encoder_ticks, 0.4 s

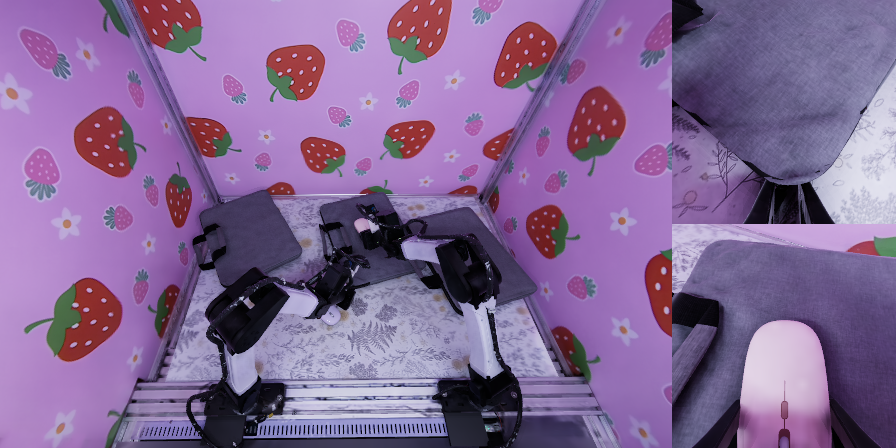R joints 25 127 80 9 0 0, 523 -58 46, 70 34 -63, 43 -90 0, 58. L joints -43 105 43 15 -4 -6, 314 27 14, 53 -42 -74, -59 -81 3, 17. Camera -123 63 879, 64 0 -77, -1 -100 -1
2337,3494,2956,2148,2044,2046,58,1559,3244,2533,2220,2006,1981,17

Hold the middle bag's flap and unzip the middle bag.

2337,3505,2953,2142,2045,2044,52,1651,3244,2540,2215,2171,2181,17
